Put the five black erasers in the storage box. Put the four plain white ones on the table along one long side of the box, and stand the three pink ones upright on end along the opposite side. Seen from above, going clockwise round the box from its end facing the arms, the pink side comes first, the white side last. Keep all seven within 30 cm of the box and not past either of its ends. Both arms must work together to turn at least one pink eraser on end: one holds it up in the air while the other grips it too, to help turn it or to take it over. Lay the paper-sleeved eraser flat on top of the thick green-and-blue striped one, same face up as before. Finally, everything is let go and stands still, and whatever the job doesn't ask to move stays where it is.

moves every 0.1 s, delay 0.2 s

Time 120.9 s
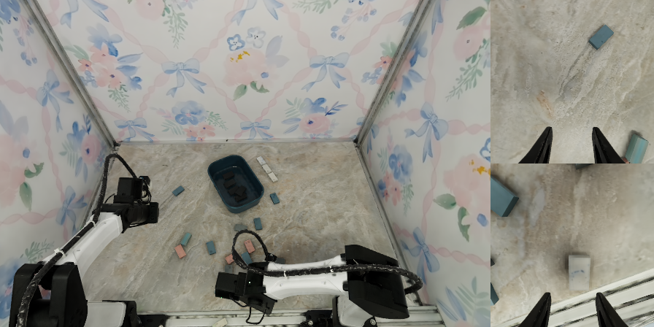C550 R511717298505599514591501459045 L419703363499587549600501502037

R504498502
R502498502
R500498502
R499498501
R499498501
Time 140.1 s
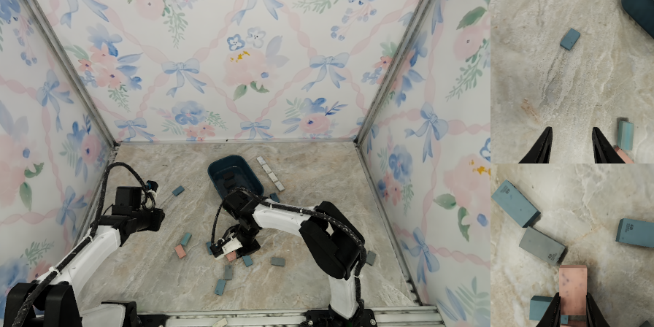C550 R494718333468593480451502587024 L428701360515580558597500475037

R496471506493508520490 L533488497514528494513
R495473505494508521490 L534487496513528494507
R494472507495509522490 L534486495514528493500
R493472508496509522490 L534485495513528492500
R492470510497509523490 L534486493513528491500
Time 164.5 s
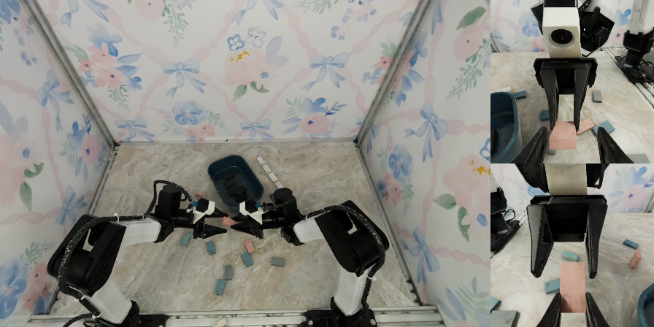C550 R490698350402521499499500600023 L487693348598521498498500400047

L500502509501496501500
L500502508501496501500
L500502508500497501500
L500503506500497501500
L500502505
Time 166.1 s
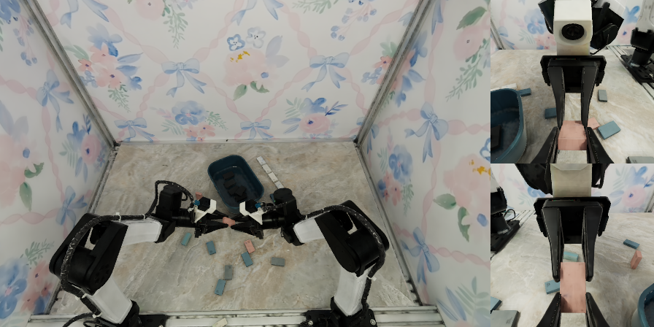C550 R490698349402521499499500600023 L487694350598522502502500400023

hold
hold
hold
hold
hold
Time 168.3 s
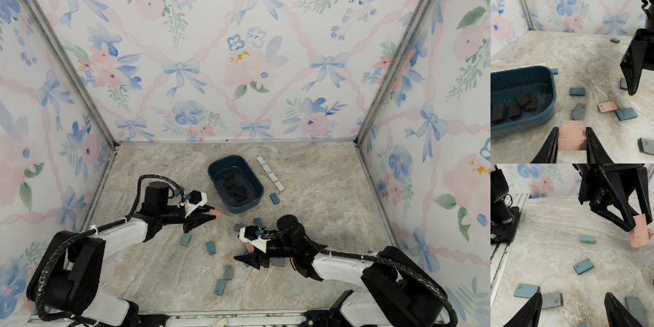C550 R494697325410540517518499598063 L474694358588539528529502404023

R504515478492530484500 L483514520492472515490
R505515479492531484500 L482512522491472515490
R504510482492532485500 L482509525492472514490
R500503483494532488500 L483507526492472513490
R499502482494532489500 L483509524491472513490
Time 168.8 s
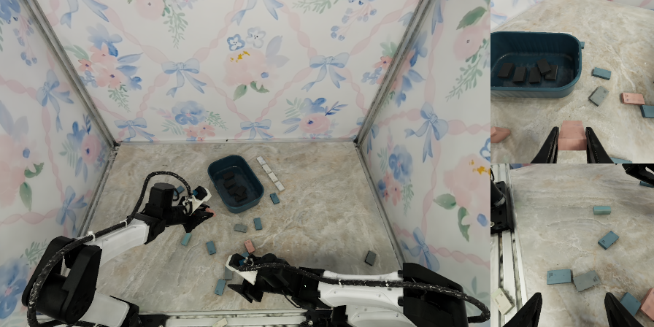C550 R492704309425559529536501593063 L471699363571556542552499414023

R500505480493532489500 L482514522489471513490
R500505479493532489500 L482518521488471513490
R500505478493531490500 L481520520487471512490
R500506476492530491500 L480519520487471512490
R501507476492528491500 L481519519487472511490
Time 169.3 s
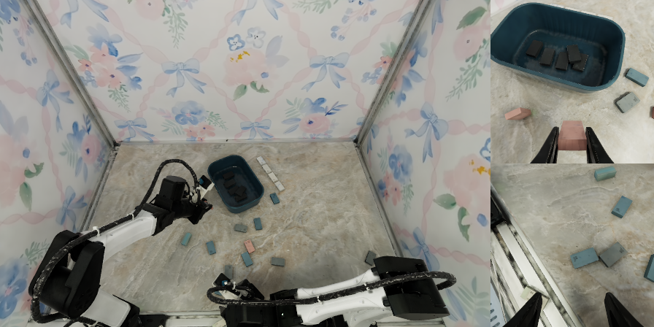C550 R488708293449576540562500578063 L468702371547571552575499434023

R501507478493526492500 L482517516488474510490
R503504485495521494500 L483515511491479508490
R503504489496518496500 L484516508492481507490
R503504492497515496500 L486515506493483506490
R499504491497513497500 L488514507494485506490
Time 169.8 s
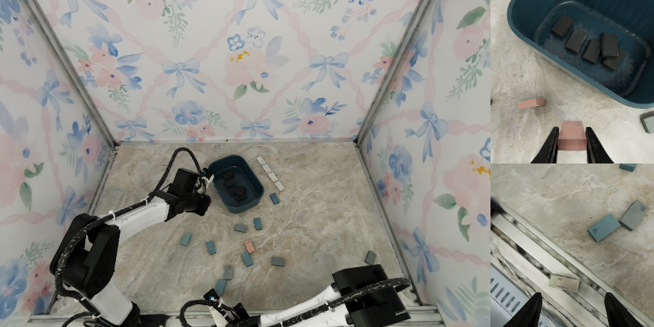C550 R486712283468585542580501560063 L465707377528582550589497455023

R498504490497510497500 L490512506495487505490
R498502491498508498500 L490509505496489505490
R499499495499506499500 L491506504498492504490
R499500497499505499500 L492507503499494504490
R499501498500504499500 L493509502500495504490
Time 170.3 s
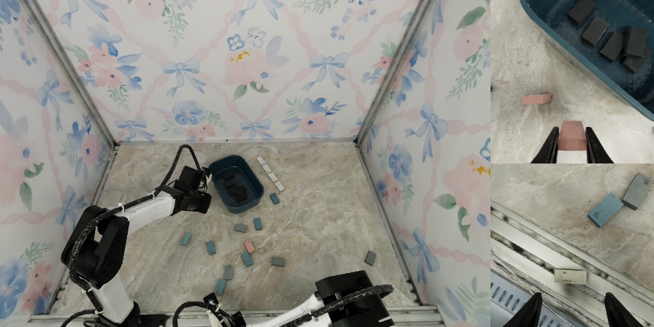C550 R485715279475588541586500551063 L463711379521586547593497465023

R497503498500503499500 L494511503500495504490
R496504498500503499500 L494512503500495504490
R496501499 L494508503501495503490
R496498499 L495505504502496503490
R496496500 L495502504502496502490
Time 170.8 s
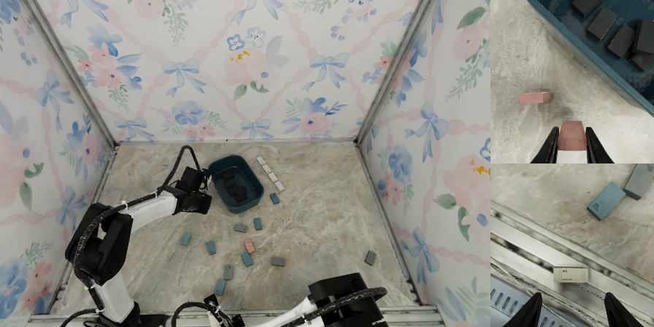C550 R485717278478589540588500548063 L463714379518587545594497467023

R496496500 L495502504502497503490
R496496500 L495502504502497503490
R496496500 L495502504502497503490
R497496500 L496502503502497502490
R500498501 L497502502
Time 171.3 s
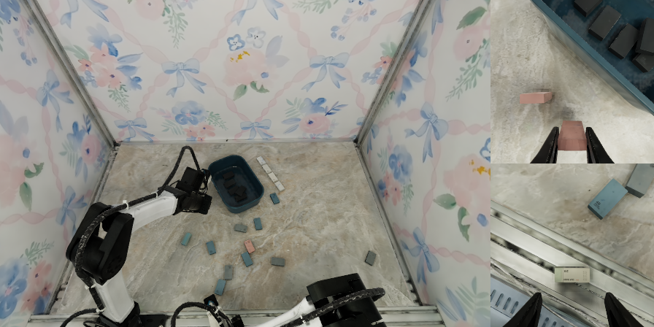C550 R484717278478589540588501547063 L462714379517587546595499468023

R502499502 L498502501
R502500502 L499502499
R501500502 L499503497
L499503497
L499503497
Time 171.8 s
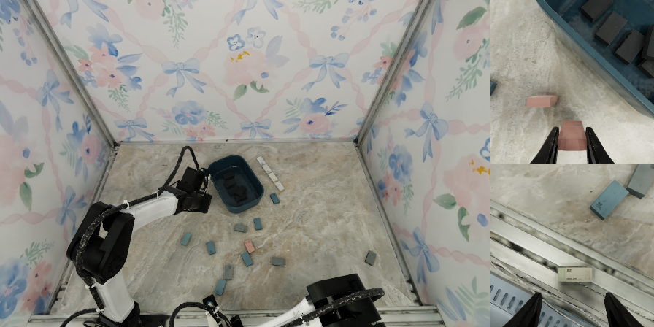C550 R484717278478589540588500547063 L462714380515586548596500470023

L500501498
hold
hold
hold
R499505502 L500503499
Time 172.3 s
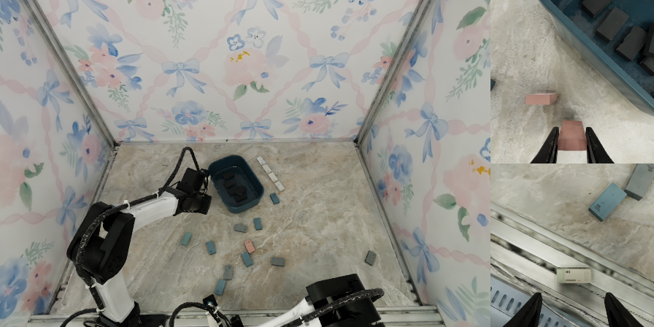C550 R484717278478588541588500547063 L461715380514587547595500470023

R498511504 L500505499
R498511504 L500505500
R498513506 L501504501
R500514506 L501504501
R501515508 L501503501
R501515508 L501504500
R501511506 L501503501
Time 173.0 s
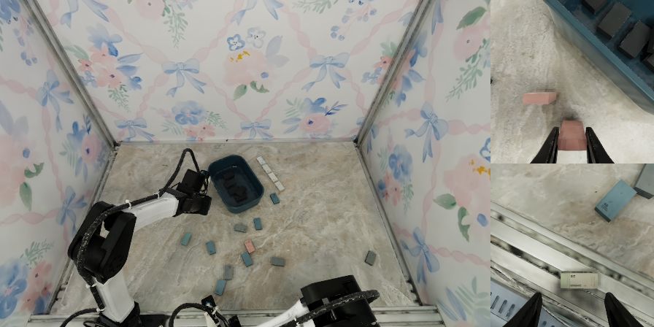C550 R482720278477588541588501547063 L461716379514587547595500470023

R501511506 L501503501
R502511506 L501504501
R502512507 L501504500
R503510506 L501503500
R503507504
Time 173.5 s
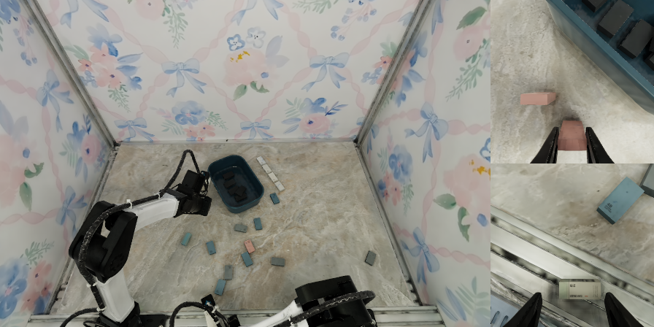C550 R482723280477588541588501547063 L461718379514587547595500470023

R503506503
R504506503
R504506503
R504505503
R502503502
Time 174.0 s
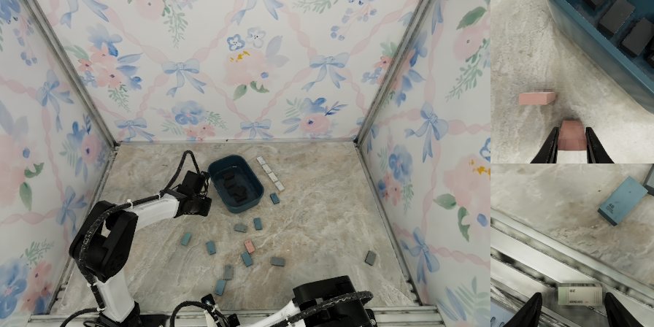C550 R482724280477588541588501547063 L461718379514587547595500470023

hold
hold
hold
hold
R501500499499500499469 L500500500500500500525
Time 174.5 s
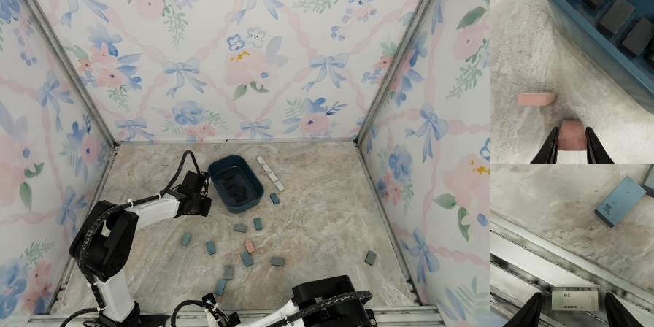C550 R482724281478588542588500547063 L461718379514587547595500470023

R501500499499500499469 L500500500500500500525
R501500499499500499484 L500500500500500500518
R500500499499500499492
R500500499500500500492
R500500500500500500492
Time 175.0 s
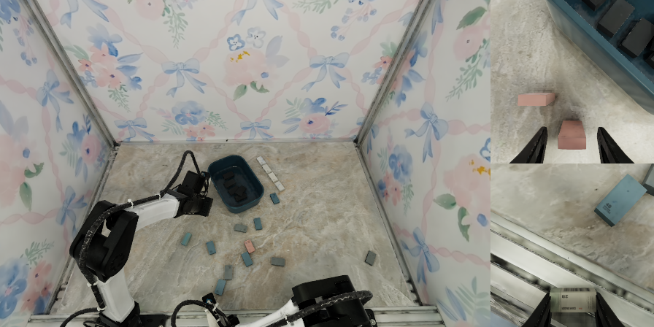C550 R482725281478588541588500547041 L461718380514587547595500470047

R499488500 L500489500
R499477500 L500478500
R494468509500497501490 L498465499
R487461518500494503490 L496451499501499499500
R481462529500491504490 L484450494502495499500
